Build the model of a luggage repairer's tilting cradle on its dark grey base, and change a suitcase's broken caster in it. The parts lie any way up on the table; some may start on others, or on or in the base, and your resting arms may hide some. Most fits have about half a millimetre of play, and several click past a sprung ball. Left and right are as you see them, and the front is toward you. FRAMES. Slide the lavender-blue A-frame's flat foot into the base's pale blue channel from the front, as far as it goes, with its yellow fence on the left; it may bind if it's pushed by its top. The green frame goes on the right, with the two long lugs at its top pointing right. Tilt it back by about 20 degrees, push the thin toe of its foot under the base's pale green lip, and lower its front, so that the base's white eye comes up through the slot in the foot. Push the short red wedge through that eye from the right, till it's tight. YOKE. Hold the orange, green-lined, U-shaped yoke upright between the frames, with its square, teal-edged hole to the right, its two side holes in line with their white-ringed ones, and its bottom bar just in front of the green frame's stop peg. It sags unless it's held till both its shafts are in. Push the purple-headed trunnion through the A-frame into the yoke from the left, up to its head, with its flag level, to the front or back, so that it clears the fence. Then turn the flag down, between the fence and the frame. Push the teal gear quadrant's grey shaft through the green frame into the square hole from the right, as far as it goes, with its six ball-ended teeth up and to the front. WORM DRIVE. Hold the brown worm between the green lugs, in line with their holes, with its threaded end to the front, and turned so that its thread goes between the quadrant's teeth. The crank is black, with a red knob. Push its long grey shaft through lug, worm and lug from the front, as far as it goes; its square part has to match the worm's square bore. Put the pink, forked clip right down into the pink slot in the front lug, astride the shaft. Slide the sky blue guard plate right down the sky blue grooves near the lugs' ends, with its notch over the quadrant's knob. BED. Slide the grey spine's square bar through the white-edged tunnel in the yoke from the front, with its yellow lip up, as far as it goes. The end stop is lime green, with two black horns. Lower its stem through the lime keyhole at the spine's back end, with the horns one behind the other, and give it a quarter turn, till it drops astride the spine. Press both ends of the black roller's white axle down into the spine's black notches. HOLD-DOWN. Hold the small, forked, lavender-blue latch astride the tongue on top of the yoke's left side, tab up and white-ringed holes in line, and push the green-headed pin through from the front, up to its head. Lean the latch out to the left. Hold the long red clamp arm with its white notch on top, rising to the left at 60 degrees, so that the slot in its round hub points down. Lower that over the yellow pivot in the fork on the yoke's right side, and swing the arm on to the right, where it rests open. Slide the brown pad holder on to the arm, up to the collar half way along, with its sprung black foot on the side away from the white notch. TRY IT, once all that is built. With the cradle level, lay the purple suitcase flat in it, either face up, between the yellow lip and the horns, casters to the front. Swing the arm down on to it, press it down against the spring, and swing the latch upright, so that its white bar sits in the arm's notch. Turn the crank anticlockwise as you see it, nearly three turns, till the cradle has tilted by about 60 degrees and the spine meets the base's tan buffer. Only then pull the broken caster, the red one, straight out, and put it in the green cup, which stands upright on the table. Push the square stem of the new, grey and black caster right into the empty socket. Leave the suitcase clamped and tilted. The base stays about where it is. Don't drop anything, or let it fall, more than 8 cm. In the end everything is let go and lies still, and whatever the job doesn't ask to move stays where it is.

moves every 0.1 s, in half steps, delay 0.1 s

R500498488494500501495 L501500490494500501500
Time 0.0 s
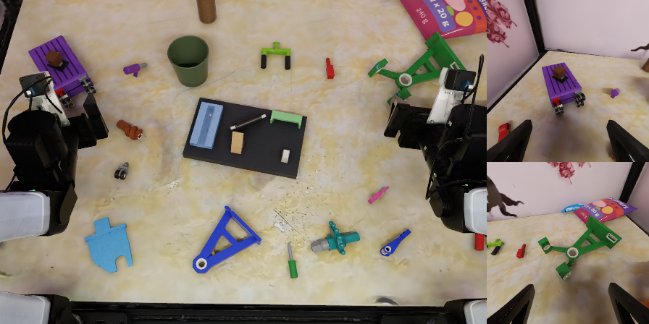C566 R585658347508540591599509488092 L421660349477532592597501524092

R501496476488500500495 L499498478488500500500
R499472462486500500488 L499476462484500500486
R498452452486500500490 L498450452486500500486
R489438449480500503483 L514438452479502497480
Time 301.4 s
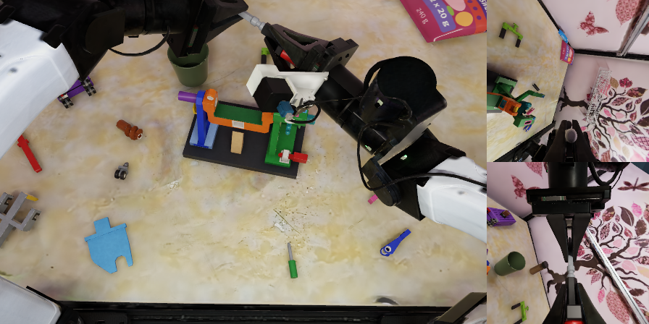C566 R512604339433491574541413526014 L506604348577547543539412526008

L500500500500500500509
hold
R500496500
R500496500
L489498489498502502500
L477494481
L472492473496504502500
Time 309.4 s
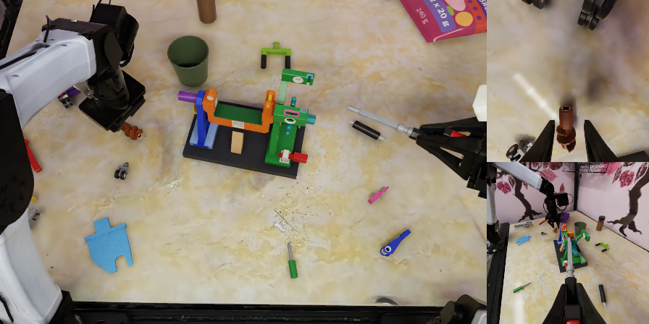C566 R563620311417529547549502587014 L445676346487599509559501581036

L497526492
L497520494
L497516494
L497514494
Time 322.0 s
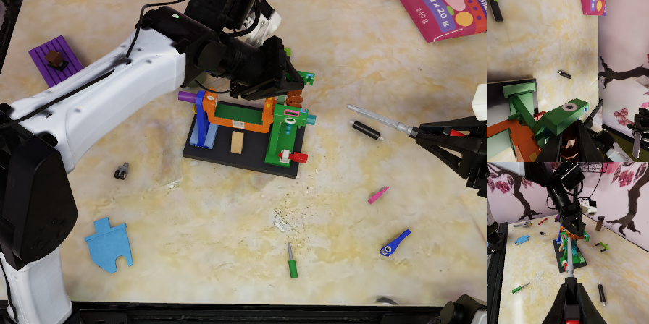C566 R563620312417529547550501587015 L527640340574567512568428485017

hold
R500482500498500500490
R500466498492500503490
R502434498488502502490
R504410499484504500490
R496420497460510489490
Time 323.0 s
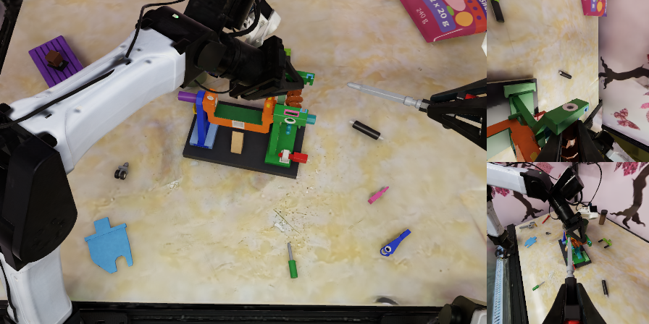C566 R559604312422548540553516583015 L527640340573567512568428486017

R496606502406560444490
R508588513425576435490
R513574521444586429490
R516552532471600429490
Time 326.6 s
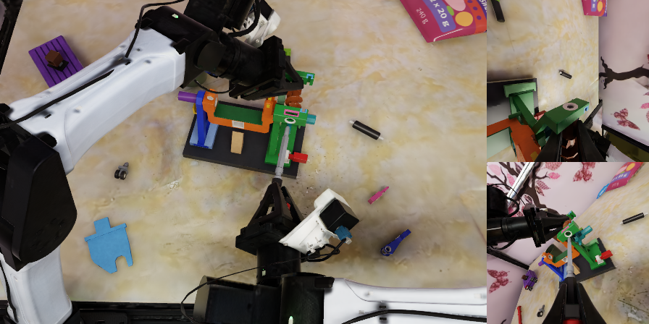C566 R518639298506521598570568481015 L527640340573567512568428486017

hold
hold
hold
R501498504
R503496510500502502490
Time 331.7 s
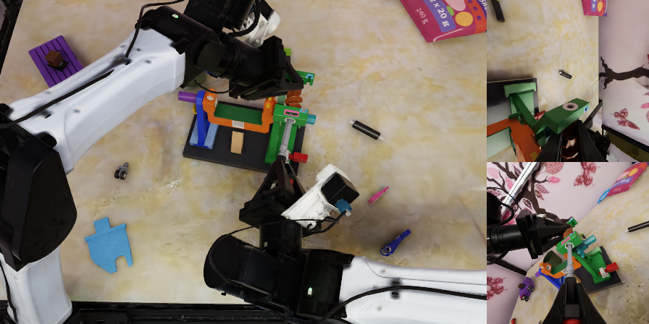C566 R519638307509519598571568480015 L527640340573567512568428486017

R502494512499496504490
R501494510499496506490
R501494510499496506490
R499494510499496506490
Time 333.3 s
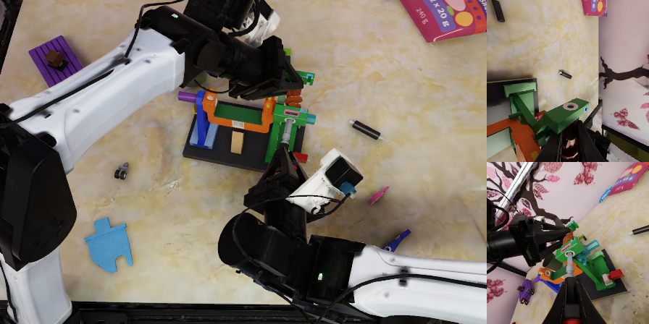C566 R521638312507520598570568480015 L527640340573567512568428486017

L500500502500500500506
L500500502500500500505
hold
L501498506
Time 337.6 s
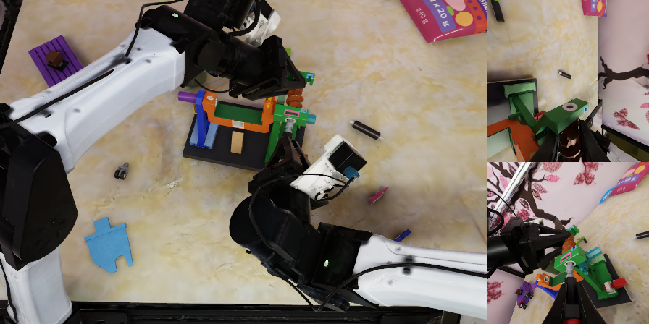C566 R522638317507521598571568480015 L527640340573567512568428486024

R498502518
R498500518
R498502518
R499502520
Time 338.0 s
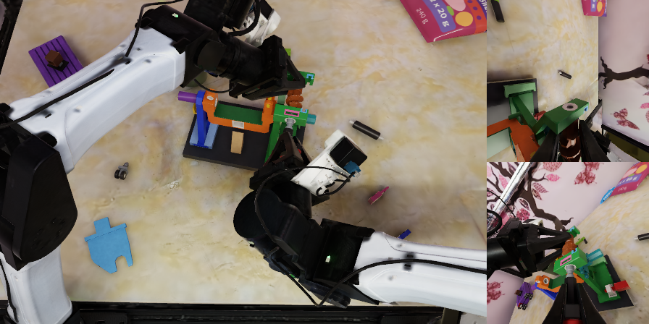C566 R523638318507521598571568480015 L527640340573567512568428486024

R499500522
R499500524
R499500520
R501500520504502503490
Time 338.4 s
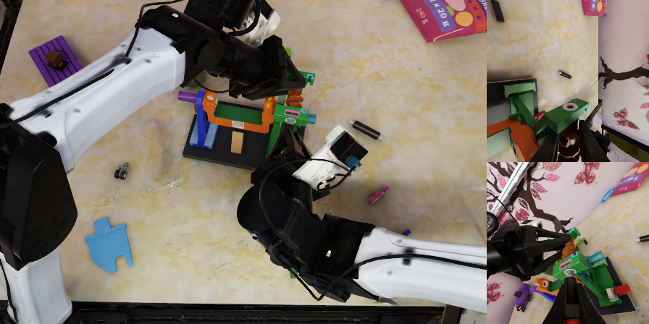C566 R523638320507521597571568480015 L527640340573567512568428486024

R504498518
R506498517504504503490
R508496517504506503490
R510496517504506503490
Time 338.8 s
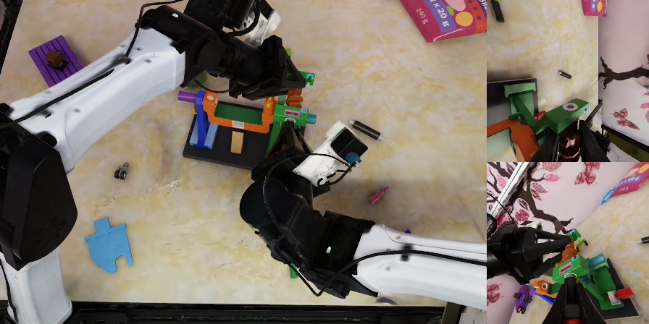C566 R523638322507521598571568480015 L527640340573567512568428486024

R512496519504508503490
R512496517504508503490
R512496515504508503490
R512496515504508503490
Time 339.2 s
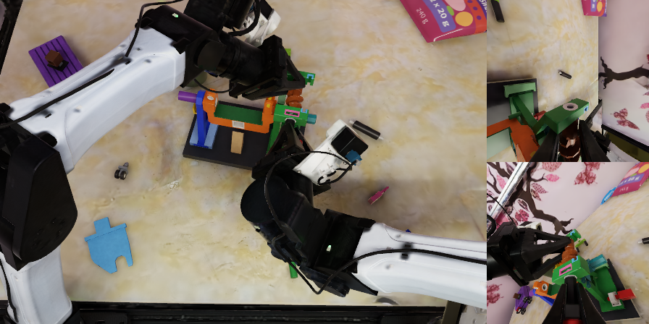C566 R523638322507521598571568480015 L527640340573567512568428486024

R512496515504508503490
R510496515504508503490
R510496513504508503490
R509496511504506501490
R500500500500500500490
hold
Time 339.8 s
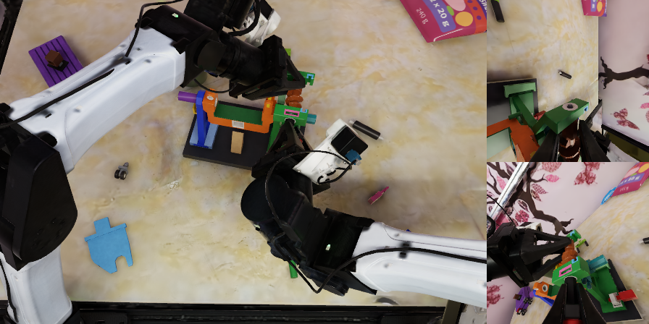C566 R523638323507520598570568480015 L527640340573567512568428486024

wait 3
R500502500498498502490
R500500500
hold
R500500500498496502514
R500500500498496502511
R500500500498496502509
R493504495498494500500
R489508493498494498500
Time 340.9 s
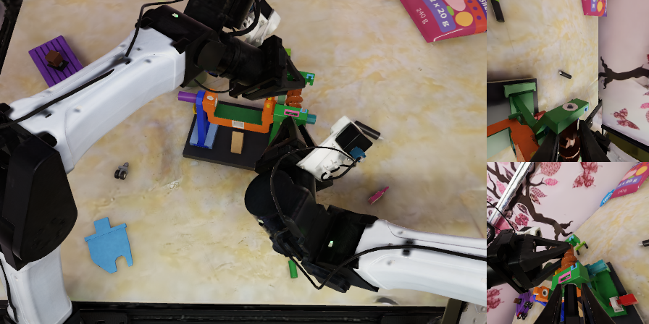C566 R525637324509520598569570480025 L527640340573567512568428486024

R489510493496494499500
R495510478496496497500 L485492496498502500500
R499510464496498497500 L473486493
R501508462495500495500 L472482489
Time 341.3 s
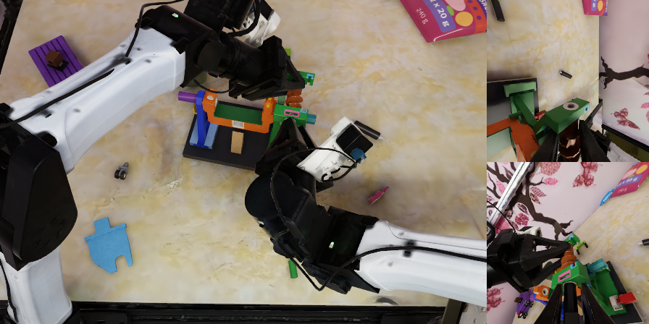C566 R524637322507521598569570480025 L526641339573567511568428486024

R506502465 L469472494
R506500471499504494500 L465468494
R503496473 L463464495
R501492478502502498500 L463462497
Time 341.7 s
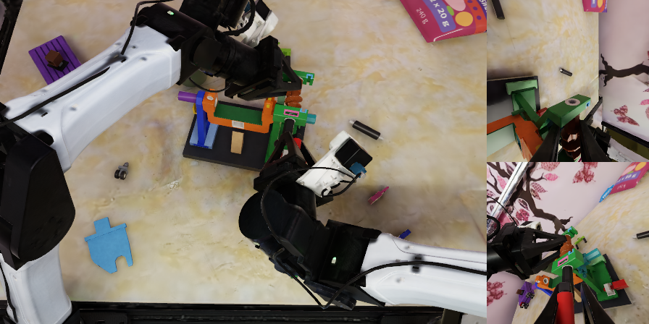C566 R524638317506522597569569480025 L525640339574567509568428485024

R503492479 L465462496502496500500
R502490482 L471460496
R502490482502502498500 L473458495506496497500
R500492484 L477460497506498497500
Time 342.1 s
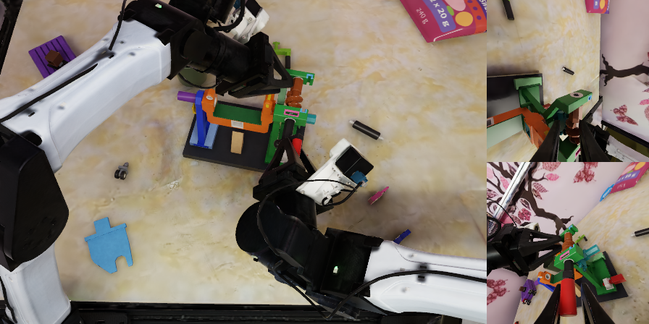C566 R523637314505522597569570481025 L521638339573568509569428487024

R501490490 L481464496506498497500
R503492494 L485470496
R504492498 L487470496
R502492498 L490468497506498497500
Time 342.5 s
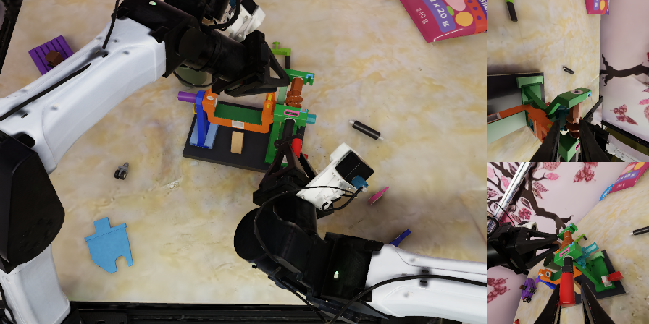C566 R523637313505522597569570481025 L520637339572568509569429487024

R502490498 L490468497506498497500
R502492498 L492472499
R500492498 L494482501
R498490500 L496496501
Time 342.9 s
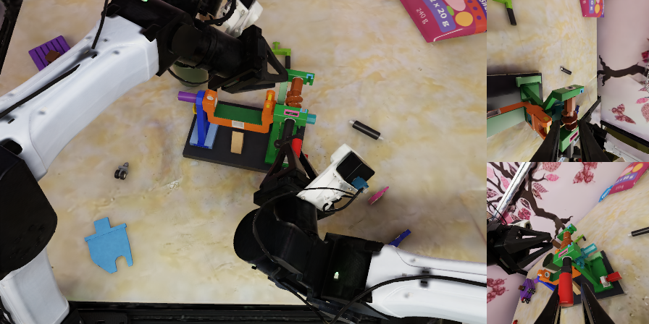C566 R524637313506522597570569481025 L519633339573567511568428485024

R496492501 L498504500
R498496500 L500504500
L500504500
L500504500
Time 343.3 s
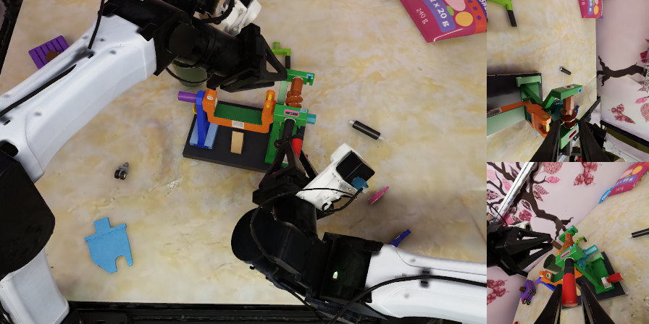C566 R523636313506521598570569481025 L519633339573567512568428485024

L500504502
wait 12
R513498506493494479500 L484500498506508499500
R526496513486490455500 L469496496514516498500
R551482518477484430500 L438488492524522497500
R570474523471480413500 L415480481529530494500
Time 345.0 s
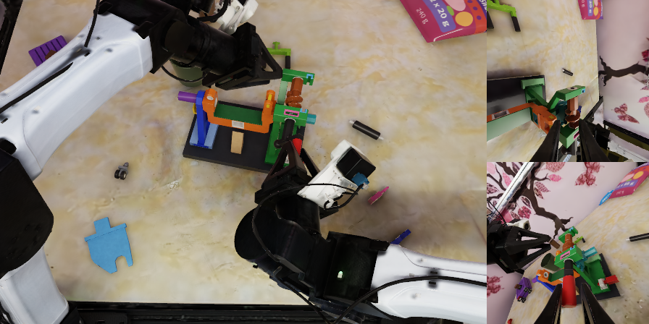C566 R525635313506523597576562481025 L516634340573567513568429481024

R595464516463472400500 L393462467539534491500
R612464508457466389500 L384450460549540488500
R621472486453458387500 L382452447557542485500
R619480469451452389500 L385456438560544484500
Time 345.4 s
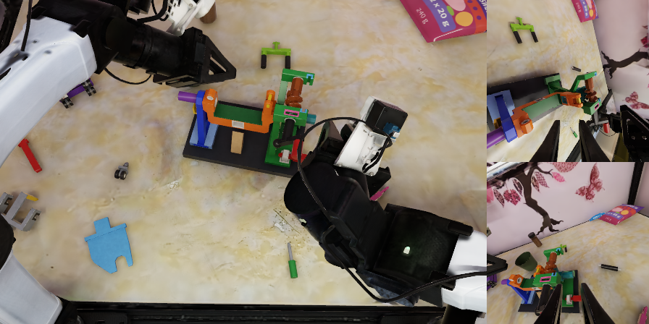C566 R540624317510532594595525481025 L496631339575564517565434462023

R592500460450444394500 L392464425565542486500
R567514459449438398500 L397464420571542485500
R536528465447434402500 L404466410579538486500
R520534469445434404500 L407466405585536487500
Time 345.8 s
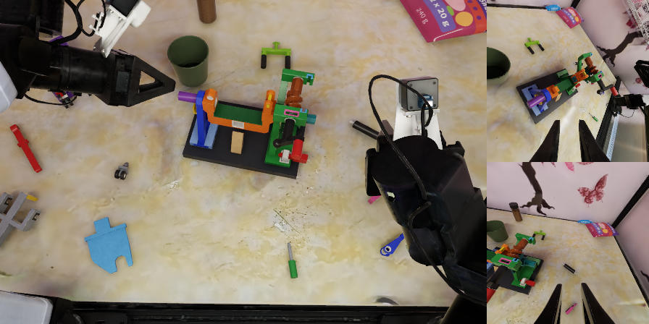C566 R555618313509545589597477501025 L474627332580555525556448435023

R505534473446434410500 L423472403585530489500
R497534476447434414500 L438476407586526491500
R489538479447432416500 L459484417574520493500
R484542482445432416500 L473488429564514494500
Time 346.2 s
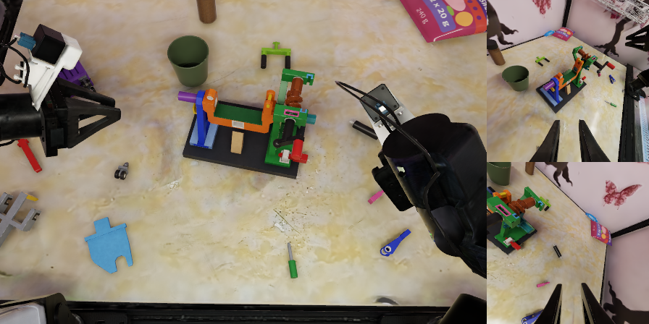C566 R555620311507561579574444536025 L458626320582542538550478416023

R481542480444428423500 L487490445545510492500
R479538478442426429500 L493492459531506492500
R481540474439422437500 L502490471519506490500
R482544470436420444500 L509492479509506489500
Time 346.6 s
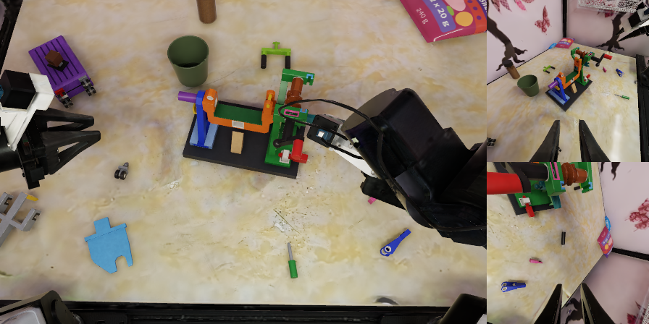C566 R550625310511576564532436570025 L453626314582534546549500413023

R486552472435418446500 L514490484505506489500
R488554471435418448500 L512490486500506488500
R490568481437418452500 L512492486500506488500
R490580487438418456500 L512492486500506488500
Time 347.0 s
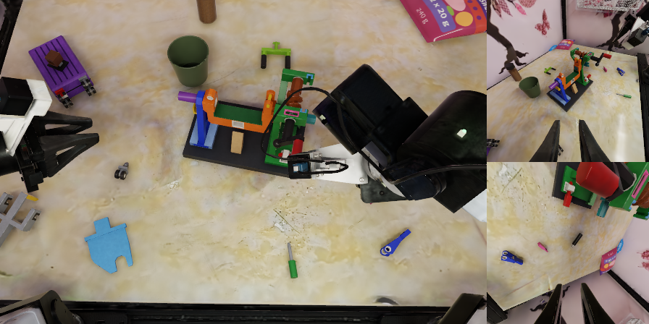C566 R547632308514588545486456589025 L453625314582532547549502413023

R508606497447430466500 L511494489499504490500
R521626505457442477500 L507496491497502492500
R538632499466458488500 L503496496
R543630492473468493500 L502498498
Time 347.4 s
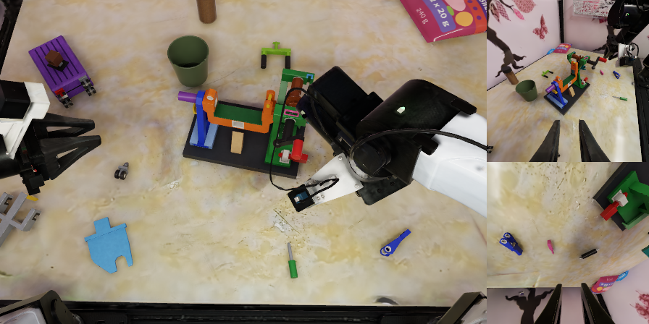C566 R549648308520594529453483587025 L454624312585529545547501412023

R537608487478476499500
R532592484482482502500
R526570481484488502500
R525558477484492502500
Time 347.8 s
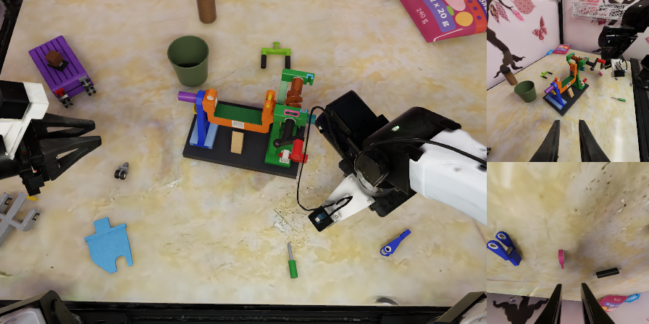C566 R556663307521595522445493583025 L454624312585528545547500412023

R516538480486494502500
R510526483488496502500
R506518483490496501500
R506518481488498502500
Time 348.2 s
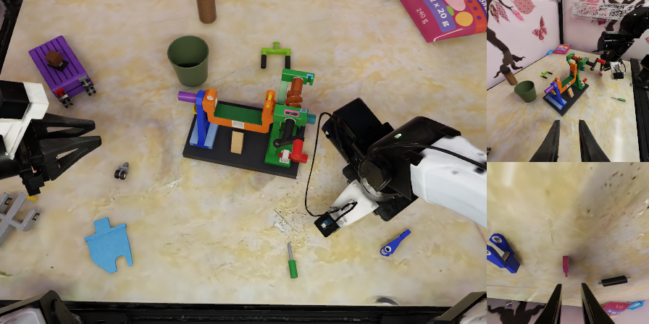C566 R558667306521595522443494582025 L454624312585528545547500412023

R507518479488498502500
R509518477488498502500
R508516481488500502500
R504508487492500501500
